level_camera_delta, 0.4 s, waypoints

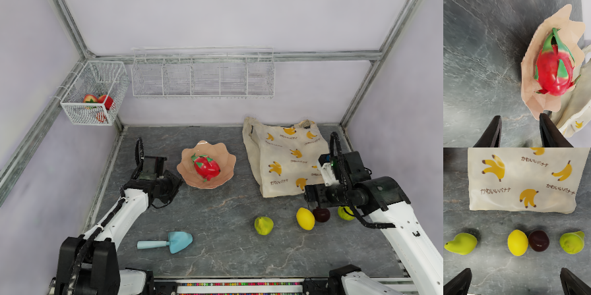R 308 669 351, -6 89 45, 99 0 14, 96. L -167 771 446, 31 80 52, 51 -60 62, 41. Camera 891, 0 78 63, 100 1 0

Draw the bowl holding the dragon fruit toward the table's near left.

R500500500500500500501 L512515514497494490499
